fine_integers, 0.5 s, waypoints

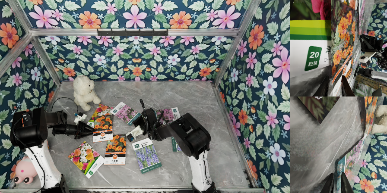R 388 6 17, 51 62 -59, 36 47 80, 14. L 331 246 19, 15 -87 -48, 8 -47 88, 22. Camera -118 -56 885, 63 0 -77, 0 -100 0
38760,580,1661,8398,24107,12057,1423,33130,24566,1922,20611,1779,1056,2222

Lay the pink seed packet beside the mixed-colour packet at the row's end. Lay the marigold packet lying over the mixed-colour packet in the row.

38978,1680,811,8552,24474,11873,1484,32943,23805,1258,21177,1816,880,2239
